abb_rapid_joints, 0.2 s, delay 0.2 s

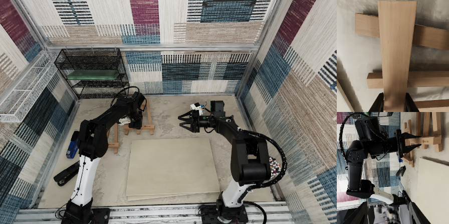R joints 2 98 63 -12 -74 45, 373 -135 202, 17 97 -19, -6 -18 -98, 54. L joints -23 136 121 -66 0 -111, 458 107 51, 12 -6 -99, 99 -3 12, 25. Camera -114 -63 879, 63 -1 -78, -2 -100 -1
T_ROB_R: MoveAbsJ [1.8,97.7,63.3,-12.2,-74.0,44.8], vmax, fine, tool0;
T_ROB_R: g_MoveTo 54.5;
T_ROB_L: MoveAbsJ [-23.2,136.0,120.6,-65.8,0.0,-111.3], vmax, fine, tool0;
T_ROB_L: g_MoveTo 25.3;

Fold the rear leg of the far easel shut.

T_ROB_R: MoveAbsJ [1.8,97.7,63.3,-12.1,-74.0,44.8], vmax, fine, tool0;
T_ROB_R: g_MoveTo 55.0;
T_ROB_L: MoveAbsJ [-23.1,136.1,119.3,-69.4,-1.4,-111.7], vmax, fine, tool0;
T_ROB_L: g_MoveTo 47.5;
